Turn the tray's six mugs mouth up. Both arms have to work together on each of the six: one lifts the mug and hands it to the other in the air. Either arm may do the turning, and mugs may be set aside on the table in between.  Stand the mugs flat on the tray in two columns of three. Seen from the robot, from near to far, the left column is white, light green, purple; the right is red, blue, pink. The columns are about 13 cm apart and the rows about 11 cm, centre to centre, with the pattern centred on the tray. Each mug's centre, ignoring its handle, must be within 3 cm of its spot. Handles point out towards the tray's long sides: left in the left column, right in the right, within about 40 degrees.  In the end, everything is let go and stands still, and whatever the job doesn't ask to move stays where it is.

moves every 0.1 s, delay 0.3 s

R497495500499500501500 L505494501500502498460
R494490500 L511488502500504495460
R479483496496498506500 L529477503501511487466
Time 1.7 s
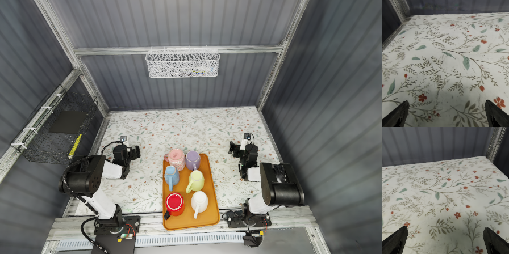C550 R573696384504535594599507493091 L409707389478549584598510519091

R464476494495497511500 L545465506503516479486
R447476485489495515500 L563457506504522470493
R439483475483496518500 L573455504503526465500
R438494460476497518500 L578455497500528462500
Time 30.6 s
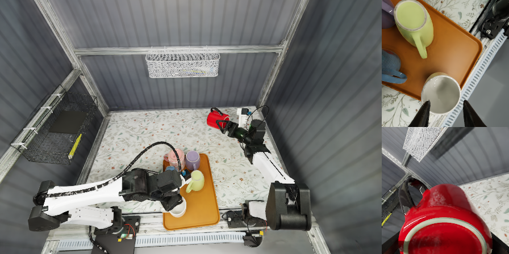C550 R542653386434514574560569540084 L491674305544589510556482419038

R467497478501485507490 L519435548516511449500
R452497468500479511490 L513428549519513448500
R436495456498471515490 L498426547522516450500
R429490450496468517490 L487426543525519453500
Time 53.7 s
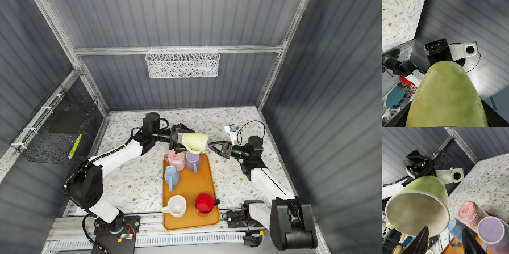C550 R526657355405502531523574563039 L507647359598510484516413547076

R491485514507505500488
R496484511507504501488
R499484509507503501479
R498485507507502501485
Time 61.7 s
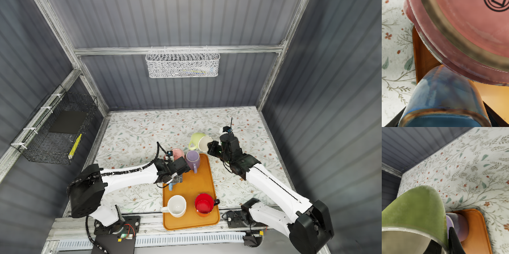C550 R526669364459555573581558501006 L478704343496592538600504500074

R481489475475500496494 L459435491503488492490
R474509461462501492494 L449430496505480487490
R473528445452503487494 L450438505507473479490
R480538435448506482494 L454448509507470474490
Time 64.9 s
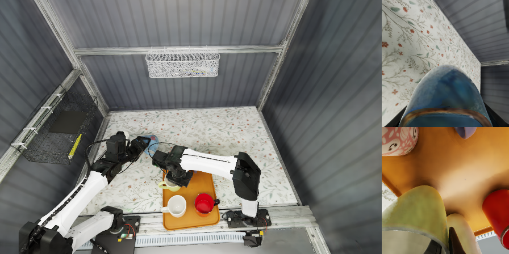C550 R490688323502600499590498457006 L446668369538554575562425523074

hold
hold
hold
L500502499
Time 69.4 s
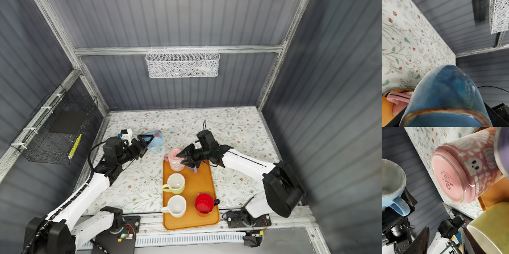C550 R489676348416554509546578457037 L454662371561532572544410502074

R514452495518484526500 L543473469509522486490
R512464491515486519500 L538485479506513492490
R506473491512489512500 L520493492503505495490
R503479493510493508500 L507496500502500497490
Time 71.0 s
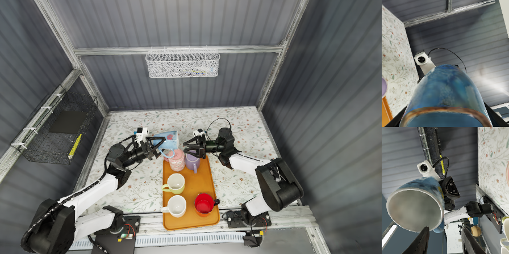C550 R497656352400502497502598480037 L476645357591492541503403474074

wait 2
R491499504499499499500
R482498508499497500500
R472496508
R464493504
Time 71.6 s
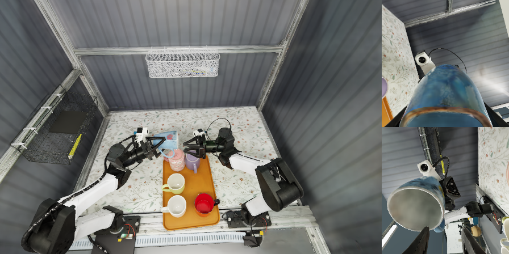C550 R497657352400502497502598480037 L475645357591492541503403474074

R467491500
R473491502503502501500
R484493505502503501489
R490493506502503501490
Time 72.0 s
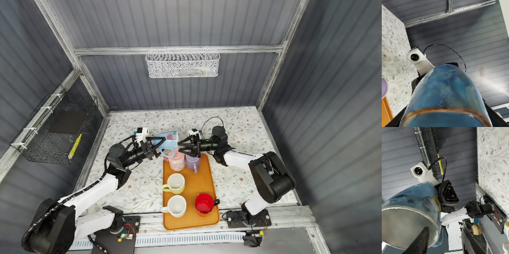C550 R489658353400503492504597478037 L475645357591492541503403474074

R494493505502503501480
R494492504502502501485
R495493503502501500487
R495495502501501500494 L501497500
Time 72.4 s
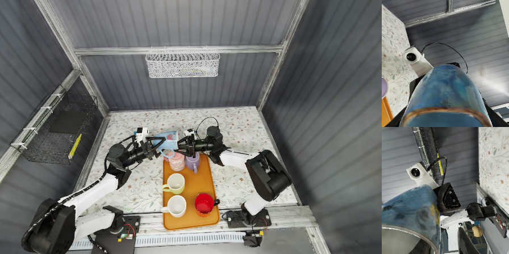C550 R485658354400503493504597478024 L475646357591492541503403474074

R495496501501501500489 L501497499
R495497501501501500493 L501497499
R495497501499501500494 L501497499
R495497501499501500494 L500497499
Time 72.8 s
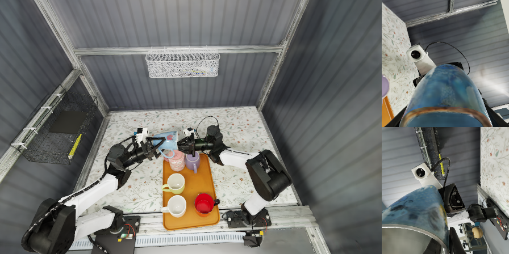C550 R485656354400502493503598479007 L475646357591493542503403475074

R496497501499501500494 L500497499
R497497500 L501497499
R498497500 L502497499
R498498499 L502497498
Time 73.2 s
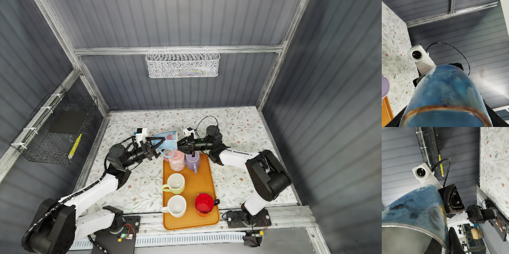C550 R484657354400503494504598481006 L475646358590493543503403477074

R498498499 L502498498
R498498499 L502498498
R499498499 L502498498502501500518
R499498499 L502498497502501500518
R499498498 L502498497502501500516
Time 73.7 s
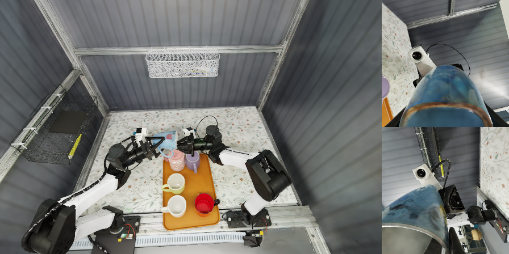C550 R484656355400503495504598480006 L474646358590492543503403476074

R501495499503499502494 L502501498
R502495499504498502494 L502501498
R502496499504498502494 L502502498
R507495501506499500494 L493502497
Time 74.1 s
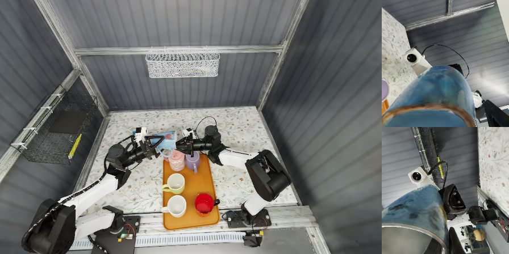C550 R483657355400504496505597476006 L474645358590491543503404473091

R513495503507500499494 L484502495
R514494505513502495494 L470504498494499500500
R515495507516504491494 L459508502489497500500
R514496507521505486494 L463513517478492500460
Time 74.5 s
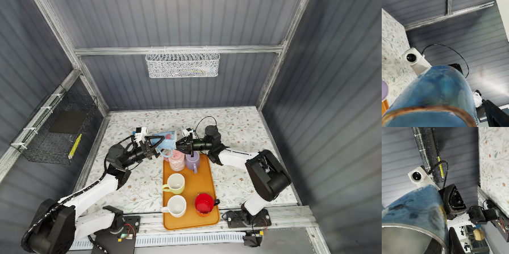C550 R483657355400503495504597477006 L475645358590491543503404473091

R513498505524505483494 L474521528467490500460
R514504499526504478494 L486526537458486502478
R515511495529502475494 L489531544451482504494
R519519485533497470493 L488548548443476508494
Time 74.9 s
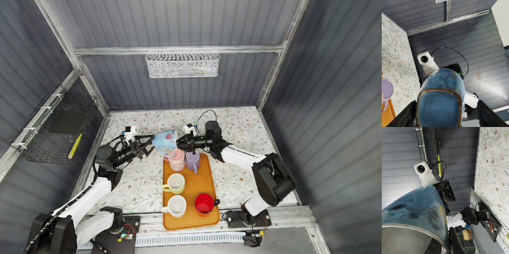C550 R485653355401510495510599493007 L464642358588491547504403475064

R522527477537491467492 L485565550435470511494
R526534463538482462489 L481579544432466517504
R530538450539474457486 L477591539431463522500
R535536438538464454483 L473597530433463529500
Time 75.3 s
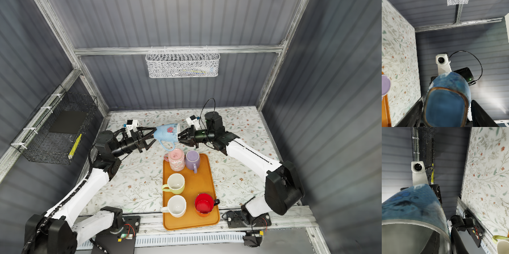C550 R487647358403524506525597506011 L466637364588501548507401490057

R539532428540454450481 L469600522436463534490
R544528421538446446487 L468600510440468539500
R557515442533454449495 L476590486446479539500
R563512466527462454495 L479576475451486539500
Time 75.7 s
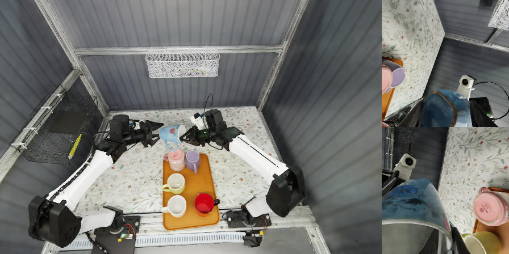C550 R494654357416552514554580526010 L468649377574541553519411541052

R500500500500500500495 L500500500500500500500
R500500500500500500495 L500500500500500500500
R492497502498502505495 L497493498503500497500
R499495497500498502495 L497500501497499501500
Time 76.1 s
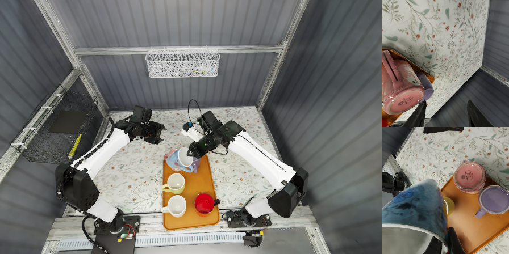C550 R504656343441581507560538570006 L468669383548578540532442575048

R500495495500498502495 L494515497493498503500
R500496495499498502495 L493521494491498504500
R500496495499498502495 L493521494491498504500
R500496495499498502495 L493521494491498504500
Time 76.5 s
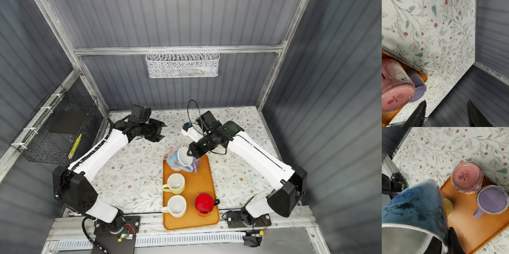C550 R503657345441580508562538569006 L469662385552571547529434569048

R500496495 L493520494491498504500
R500496495 L493517494492498503500
R500496496 L494510495495498502500
R500496496 L496505497497499501500
R500496497 L498503498
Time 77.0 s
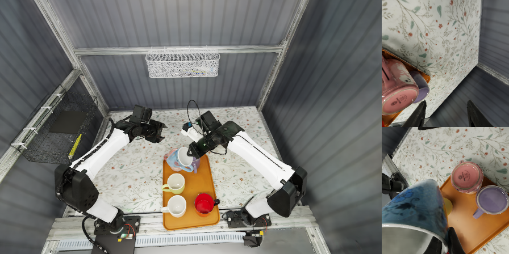C550 R503657344441580508561538569006 L469666384551574544531437572048

R500496498 L498502499
R500497499
R500498500
hold
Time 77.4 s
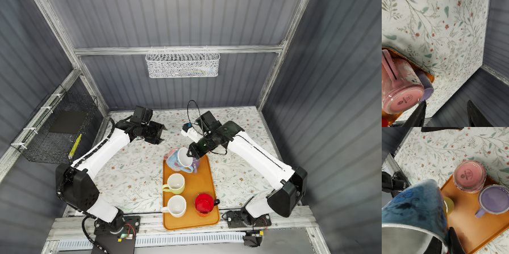C550 R502656343440580506560540569006 L468667383549577541531440574048

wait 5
R504500499501498495495
R508501497501496491495
R517505495504491480495
R526515494505487469495
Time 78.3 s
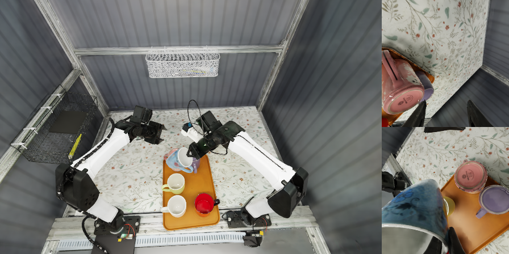C550 R502656343440579506559540570006 L468667383549577541531440574048

R534525493507483459495
R543530493508480454495
R548534494508478451495
R550535497507478451495
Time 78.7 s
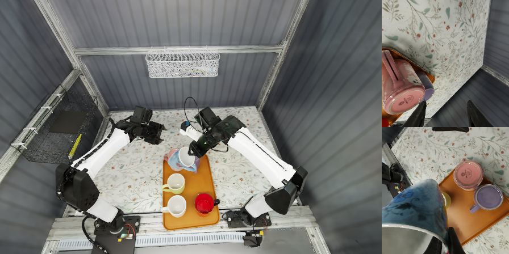C550 R504651342445583507557531576006 L468668383549577541531441574048

R543548499500482456495
R536559500494487460495
R530572499492492468495
R526581496491495473495
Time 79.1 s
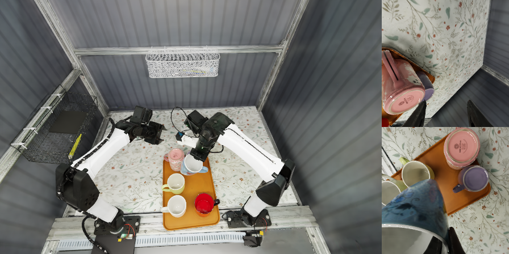C550 R512657340480598507543502590006 L468668383549577541531441574048

R523570495494497481495
R518554497497498486495
R515534499500498489495
R515521499500498489495
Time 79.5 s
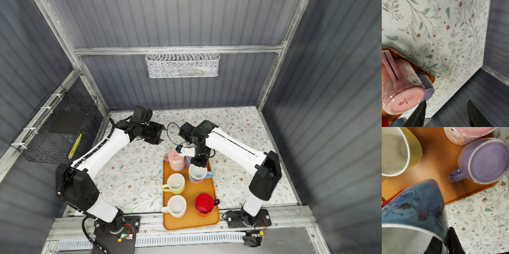C550 R516675340503600500536500593006 L468668383549577541531440574048

R517515497499498489495
R520514495498498488495
R521514493497499487495
R523514492496499486495
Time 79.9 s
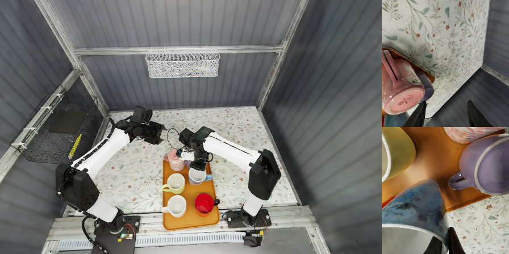C550 R515682342502600501536499593006 L468668383549577541531440574048

R521511492496499487495
R516508493497499490495
R510504495498499494495
R506502497499500497495
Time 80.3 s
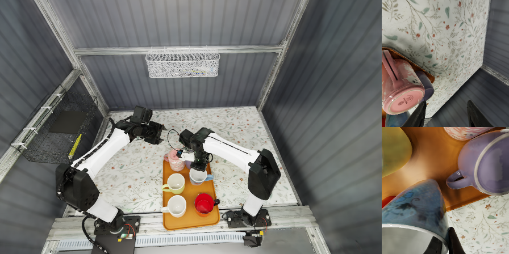C550 R516684342504600501535497594006 L468668383549577541531440574048

R502500499
R501500499
hold
hold
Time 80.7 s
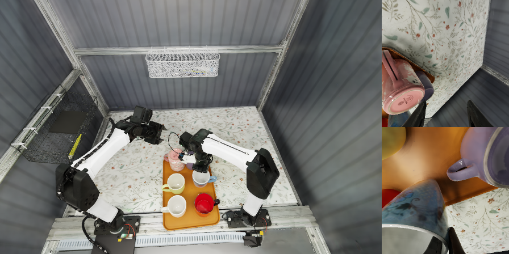C550 R520685340512599499534497594006 L468668383549577541531440574048

hold
R499505498
R498509497
R497511497
R495510500
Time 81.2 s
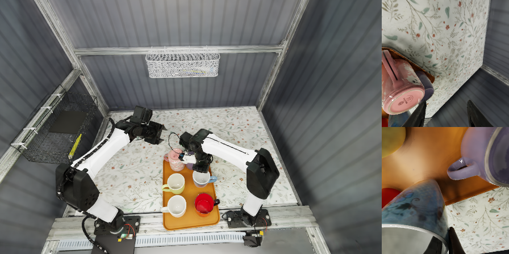C550 R520686340513599499534497594006 L468668383549577541531440574048

R494509503
R494510504
R495510503
R495511503
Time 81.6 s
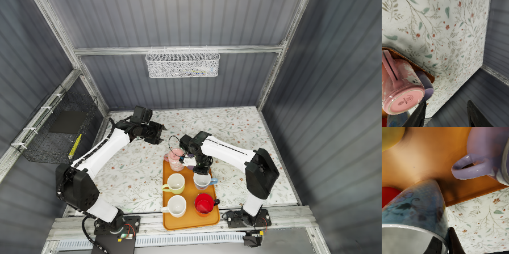C550 R521688338515599497533498594006 L468668383549577541531440574048

R495507503
R495504503
R495502503501501502523
R496501503501501502523
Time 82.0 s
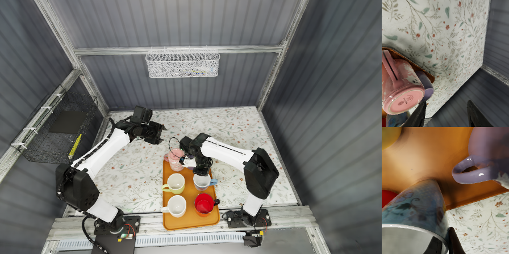C550 R521691338515599497533498594006 L468668383549577541531440574048

R496501502501501501517
R496501502
R496501503
R496501503
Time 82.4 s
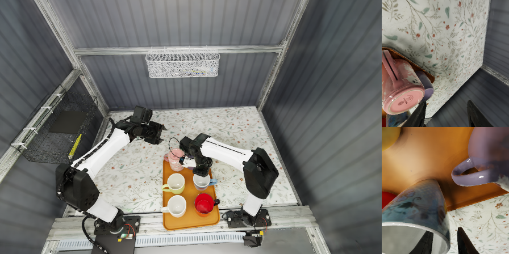C550 R521692339514599498533498594027 L468668383549577541531440574048

R497491503 L499505498497499503500
R497481503 L497509497494499506500
R497467502500501505500 L493521492487498512500
R499459500500502508500 L490530488480497519500
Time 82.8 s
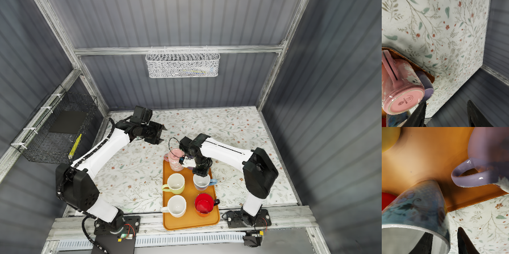C550 R520692339514599498533497594027 L468668383549577541531440574048

R501464498499504517510 L487539482474497525500
R500470497499506527510 L485544474470497530500
R497477501501506537506 L484545469469497531500
R490485503504504543500 L483542467470497531500
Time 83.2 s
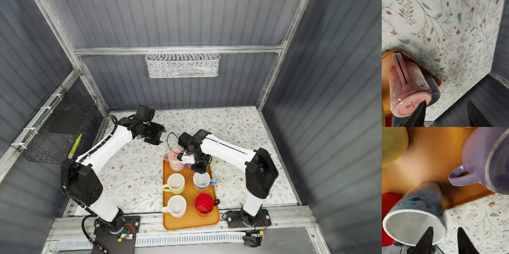C550 R518685340509600499535498594029 L466673382541585533534452581048

R482486512510501547500 L484533470476497527500
R477482520515500550500 L486524474481497522500
R476473529522499551500 L488512480487498516500
R478465534527498550500 L490505486492498511500
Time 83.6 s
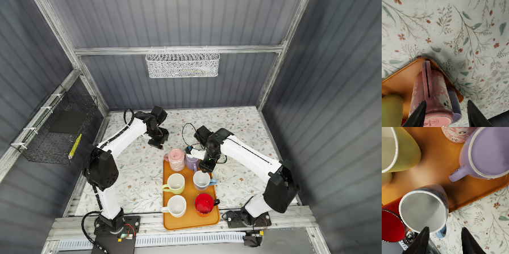C550 R522681339479598500544510589037 L465687378519598509541484590048

R483454538534497548500 L491501489494499508500
R489446539538496546500 L493501489495500507500
R499436538543496542500 L494501490495500507500
R507430535547496539500 L495501491496500506500
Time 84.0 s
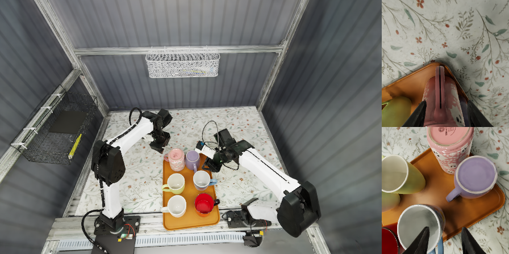C550 R522681343445583513546517587037 L464691375509600500540497592048

R515426526550495533500 L495502492496500505500
R520425517551494528500 L496503493497500504500
R524428505551493520500 L497502496498500503500
R526432495551493514500 L499501498
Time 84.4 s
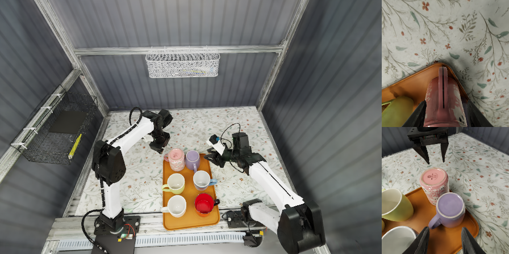C550 R525673355419544539546506588037 L463691373506600498540500592048

R526443484549493507500
R525453476547493501500
R520468471542494496500
R515480470537495493500
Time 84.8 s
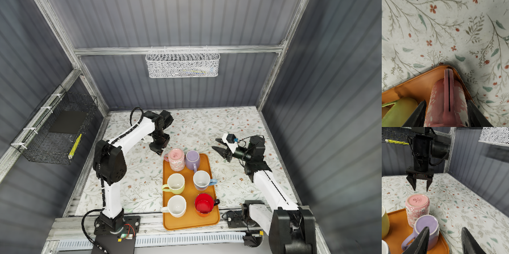C550 R534660361415508551549482585037 L462692372502600495540503592048

R507490474528496493500
R503496479521497493500
R500494484516498495500
R500494489511499496500
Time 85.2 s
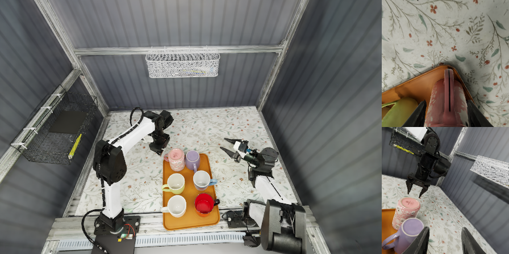C550 R542655357413491549547456577037 L462692372502600495540503592048

R500494494508500498500
R501495496505501499500
R501496497504501499500
R501497497503501499500
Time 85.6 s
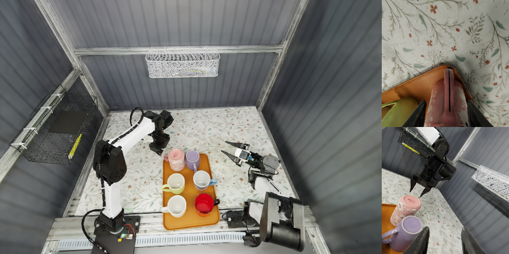C550 R542655353411489545543446572037 L462692372502600495540503592048

R501498498
R501498499
hold
hold
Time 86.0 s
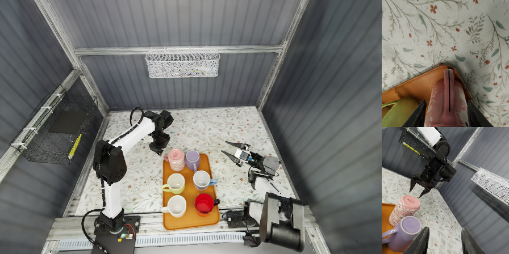C550 R542654353411489544543443571037 L462692372502600495540503592048

hold
L500510498
L500521497
L499533496
L499538497
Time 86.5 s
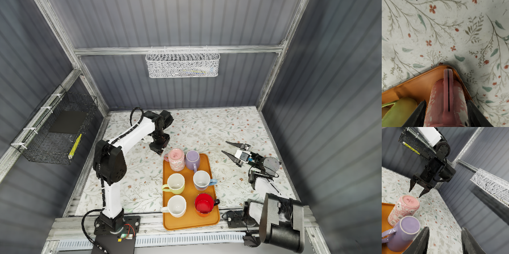C550 R542654352411488545543442569037 L462692372503600496540503592048

L501532500
L502526502
L502516503
L501510502
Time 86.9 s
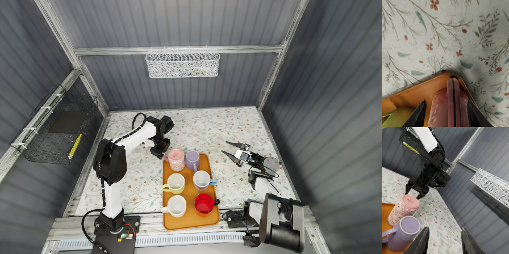C550 R542654352411488545543442569037 L462701370502600494540505592048

L500507499
L498507497
L498507496498501501460
L497507495497501501460
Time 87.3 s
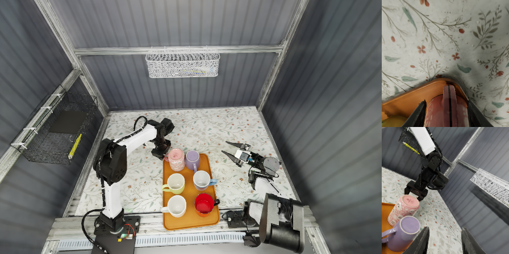C550 R542654352411488545543442569037 L462705372503600497540502592048

L498506496498501501473
L497505495497501501485
L497505495497501501485
L497505495497500501485
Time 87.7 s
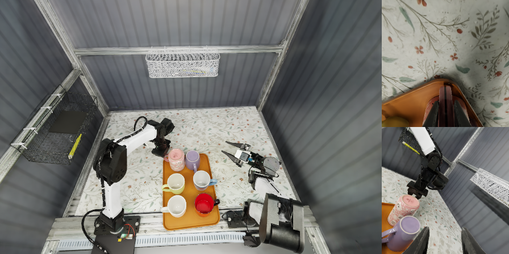C550 R542654352411488545543442569037 L463705372504600498540501592016

L497505495
L497505495
R495497502502500501500 L494497496
R489495504504500502500 L492488496
R479490508507501504500 L485468496
R473486513510502505500 L480447495
R476485515510504505500 L476427498500501500490
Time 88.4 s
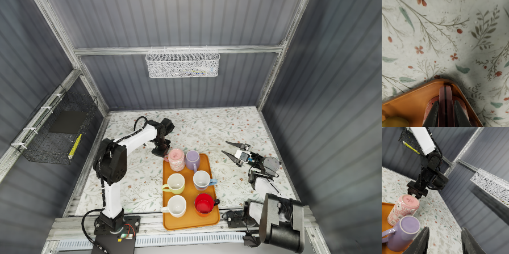C550 R542654352411488544542442569037 L463705372504600498540501592016

R483485518509506505500 L476412502504501496490
R493487515507507504500 L485417499505501492490
R498489512505506503500 L492425492505502488490
R501490508504505502500 L515443487502503479490
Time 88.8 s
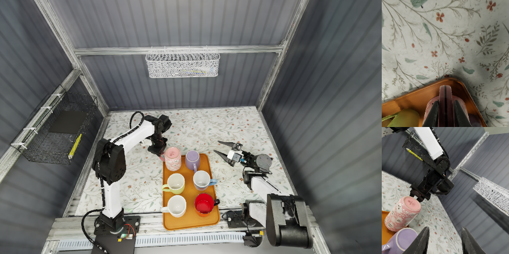C550 R532652353410483539541439567037 L457697371499600493539507592016

R501490506504503502500 L535457485499503469490
R500491505503502502500 L557466486496504459490
R499491504503502501500 L571469488495504451490
R499491502503502501500 L579468489495504447490
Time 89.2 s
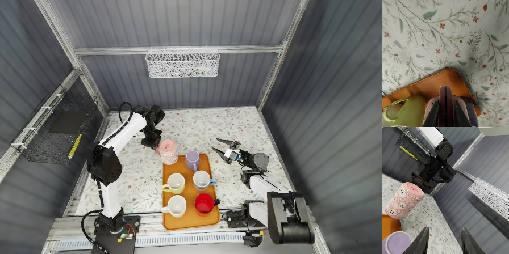C550 R531652355412480543545438564037 L455683371505600493540504592016

R500494501 L582464490494504444490
R500498500 L583455492495505441490
L584448493494505439490
L578443494494506440490
